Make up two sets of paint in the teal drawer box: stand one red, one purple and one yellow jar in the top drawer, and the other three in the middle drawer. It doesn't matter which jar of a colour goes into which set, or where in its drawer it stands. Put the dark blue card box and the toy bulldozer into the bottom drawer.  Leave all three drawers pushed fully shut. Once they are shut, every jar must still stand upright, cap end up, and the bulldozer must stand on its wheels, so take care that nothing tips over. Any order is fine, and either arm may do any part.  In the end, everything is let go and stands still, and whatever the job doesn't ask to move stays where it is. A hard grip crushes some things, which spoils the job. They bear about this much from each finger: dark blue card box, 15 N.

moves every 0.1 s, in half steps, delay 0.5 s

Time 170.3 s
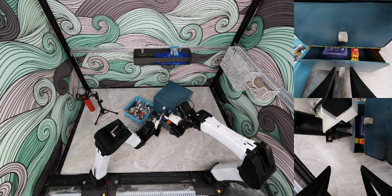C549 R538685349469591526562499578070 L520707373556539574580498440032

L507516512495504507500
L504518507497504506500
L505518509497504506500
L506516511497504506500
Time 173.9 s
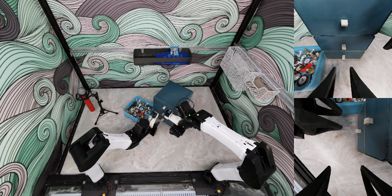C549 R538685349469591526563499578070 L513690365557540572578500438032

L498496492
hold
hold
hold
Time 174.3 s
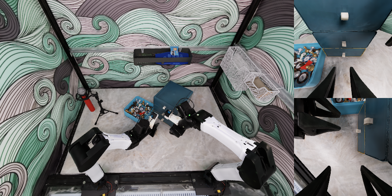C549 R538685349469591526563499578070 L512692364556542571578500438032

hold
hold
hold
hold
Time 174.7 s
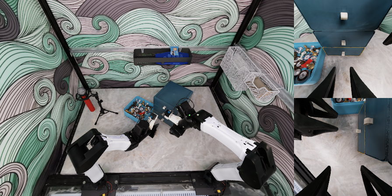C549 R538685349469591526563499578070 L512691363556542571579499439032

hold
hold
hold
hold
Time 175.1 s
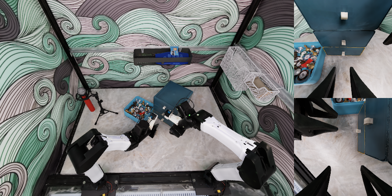C549 R538685349469591526563499578070 L512692363556542571579499439032

hold
hold
hold
hold
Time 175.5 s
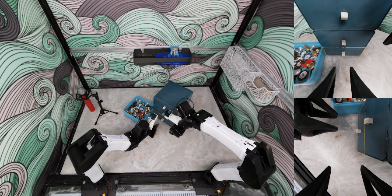C549 R538685349469591526563499578070 L512692363556542571579499439032

hold
hold
hold
hold
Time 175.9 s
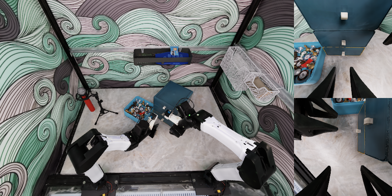C549 R538685349469591526563499578070 L512692363556542571579499439032

done
